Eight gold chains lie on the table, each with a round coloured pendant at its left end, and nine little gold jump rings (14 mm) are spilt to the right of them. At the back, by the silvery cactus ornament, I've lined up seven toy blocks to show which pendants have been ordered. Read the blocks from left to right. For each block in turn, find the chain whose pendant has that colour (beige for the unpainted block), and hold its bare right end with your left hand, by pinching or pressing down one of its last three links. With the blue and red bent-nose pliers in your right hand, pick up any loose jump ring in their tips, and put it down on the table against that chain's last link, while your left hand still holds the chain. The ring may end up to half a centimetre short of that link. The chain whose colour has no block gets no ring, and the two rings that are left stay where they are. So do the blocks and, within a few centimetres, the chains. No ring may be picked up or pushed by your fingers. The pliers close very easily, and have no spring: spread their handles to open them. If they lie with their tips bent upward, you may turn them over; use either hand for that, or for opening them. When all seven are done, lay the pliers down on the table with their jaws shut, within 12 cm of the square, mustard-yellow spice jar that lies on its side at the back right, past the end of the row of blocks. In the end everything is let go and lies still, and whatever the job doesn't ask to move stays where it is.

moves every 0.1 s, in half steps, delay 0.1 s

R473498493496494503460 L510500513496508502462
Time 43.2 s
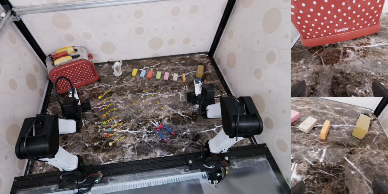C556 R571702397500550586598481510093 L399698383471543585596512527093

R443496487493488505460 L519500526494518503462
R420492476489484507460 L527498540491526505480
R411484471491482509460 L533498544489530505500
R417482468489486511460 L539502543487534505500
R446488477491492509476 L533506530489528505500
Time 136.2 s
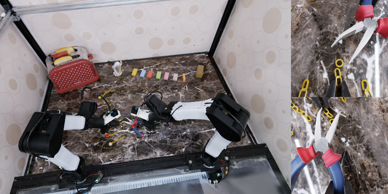C556 R492707349446583517527497596013 L459714351573564524531501405008

hold
hold
hold
R520496515502506500490 L500498500500500500515
R543490525502514500490 L500498500500500500515
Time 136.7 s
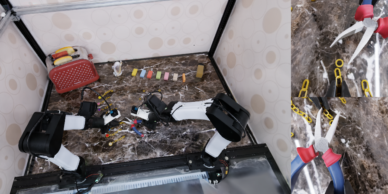C556 R492707350446582518527497596013 L459714351573564524531501405010

R566486536504520500490 L499486506506500501511
R576482537504522500490 L498476516514500502500
R575486531502520498490 L498468518518500502500
R580494524500520496490 L499452524524500499500
R585502516499520494490 L505434529531500496500
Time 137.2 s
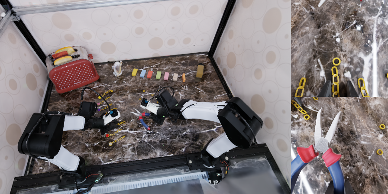C556 R504703358447580528541495591013 L458713350572565523531500405023

R583506510497520494490 L506426533535502494500
R586510506495522493490 L508426531535502494517
R586514502495522493490 L507430527533502494517
R585516500493522493490 L507432525533504494509
R585522494491522491490 L508444515527498493516
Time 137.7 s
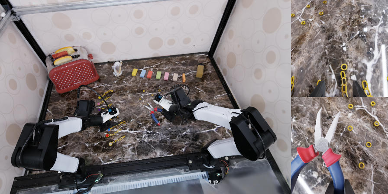C556 R521702362453579538557494582013 L458705353572561532532512406039

R586528490491522491490 L510456503521492494516
R583530484489520491490 L510464499517488494509
R579534479487520490490 L513462495517478492500
R573532477487520492490 L513462493518468488500
R550544472481512492490 L509468491516462484500
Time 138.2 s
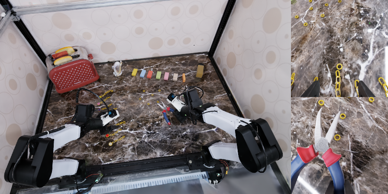C556 R538705363462582544570494571013 L459704348570561538538514409054

R530554467475504489490 L504470498514458482500
R510548471477498491490 L502466516514466482500
R505538476481496494490 L502466520513468479500
R502522480489496495490 L502466520515470478500
R502516482490496497490 L504464517517476480500
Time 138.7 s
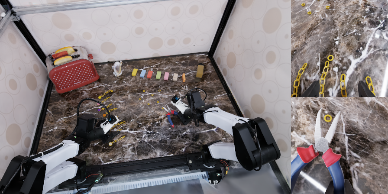C556 R543710361467586539573497568013 L458707342563560550557509418054

R502516484490498497490 L508464521516484486500
R504516484490498497490 L509460529516492488500
R502516484490498497490 L511466527513496492500
R502512486492498497490 L511470524513500492500
R501506492 L511470524513500493500
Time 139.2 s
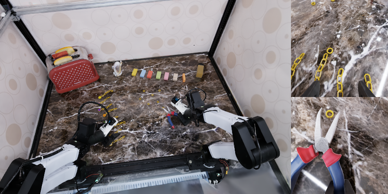C556 R543712359468587537573499568013 L457710340559561552564504423054

R500504496 L511472524513502493500
L513466526517502492500
L513460528519502492500
L515454530521502490500
L515452530523502491500
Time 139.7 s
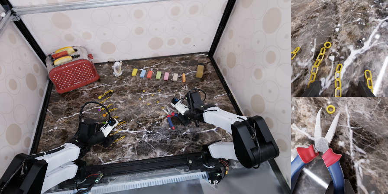C556 R543713359468588535573499569013 L457713339558564550564502423054

L515452530523502491500
L515452530523502491500
L513456528519502490500
L512466522515502492500
L510474515511502495500
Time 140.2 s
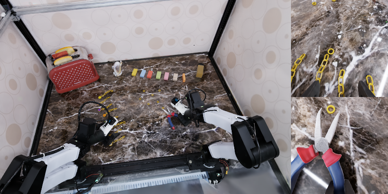C556 R543713359468588535573499569013 L458709341560560554564505423054

L509482509506502497500
L505490505
L504498500
L502502496
L500504496
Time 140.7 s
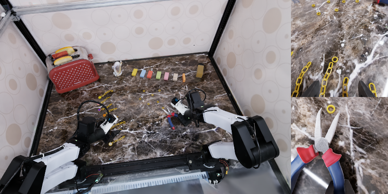C556 R543713359468588535573499569013 L458706343561556556564507424054

L500504496
L500504496
L500504496
L498504496
L498504498
L498504498
L498504498
R500498502502500500519 L492512497496504502485
R500496502502500500519 L488522499493510505485
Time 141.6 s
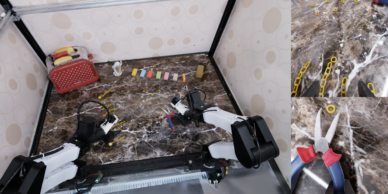C556 R543713359468588535573499569014 L459706343561556555564507423052

R493476505511504505525 L489530495489510505481
R489458507521508509509 L493528491489508507489
R476450499524518515519 L499522490491508505494
R471456492524528519515 L499520492492504503500
R473476489516534520540 L497520492492504503500
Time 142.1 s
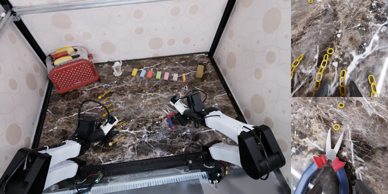C556 R538706359461581545572496569050 L457712341561562549561502421030

R483490490508538517539 L497518494494502503500
R500504500501536510523 L497510496
R511514505496530502500 L496508500
R521524507493524495500 L496504500
R524532503489518491500 L496504500
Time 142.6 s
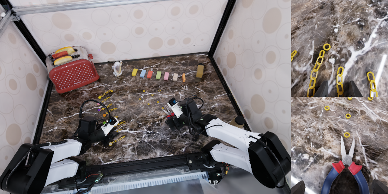C556 R533705356460576551580501561092 L457714340561564546560500420030

R522534499489514489500 L496504500
R520530498491512489500 L496504500
R520524498493510489500 L496504500
R520522498493508489500 L498504500
R518518500495508491500 L498504500
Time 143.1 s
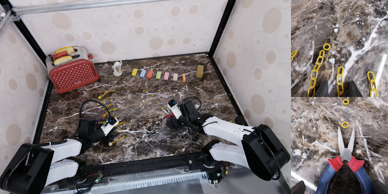C556 R534710355464581547581502558092 L457714340562564546560500420030

R518518498495508491500 L498504500498500502488
R520518498495508491500 L496504500498498502488
R518516500495508491500 L498504498498498502493
R518514500497506492500 L498504496
R518510502499506492500 L498504496
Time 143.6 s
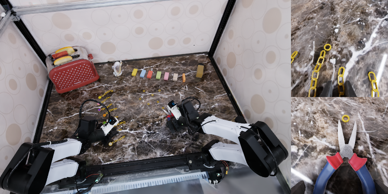C556 R534713354466583544582502558092 L457714341562564546559500420019

R516506504501508494500 L498504498
R516506504501508494500 L498504498
R518506504499508494500 L496504498
R516506502499506494500 L496504498
R512506499498504496500 L496504498
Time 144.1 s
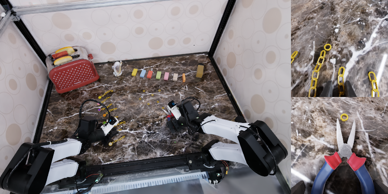C556 R535713354467583545582501557092 L457714341561564546560501420019

R510504499 L498504498
R508504497 L498504498
R504504497 L498504498
R502502496 L498504498
L498504498
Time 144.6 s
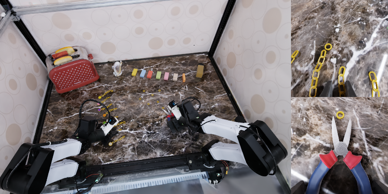C556 R536713354469584545583500556092 L457714341561564546560500420019

L498504498
L500504498
L500502496
hold
R496492503504500502489 L500502498500502500493
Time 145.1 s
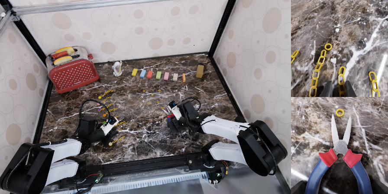C556 R536714354470584545583500556092 L457714341561564546560500420019

R495486505506500503489 L500502498500502500493
R495484505505500505489 L500502496498502500493
R495486505505500505495 L500502496
R496488503506500503493 L500502496
R496490503504500502495 L502502496
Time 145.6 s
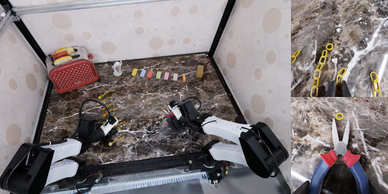C556 R536712354469583546583500556076 L457714341560564547561501420009

R496490503504500502491 L502502496
R496490503504500502493 L502500496500502498500
R496490503504500502469 L502500496
R496490503504500502473 L500500496
R495490505504500502460 L500500496
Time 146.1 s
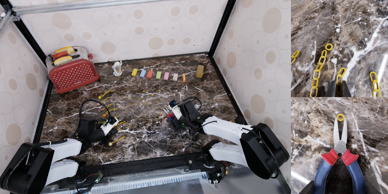C556 R536712355469583547583500556064 L457714341561564547560501420009

R495490505504500502460
R493484507507500505460
R493478509509500507490
R491474511511500507490
R490470515513500508490
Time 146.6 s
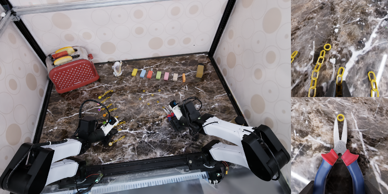C556 R536711354468582548583500556064 L457714341562564546560500420009

R488470515513500508490
R492476515511500507490
R492480513507500505490
R493486511505500505490
R491486509505500505490
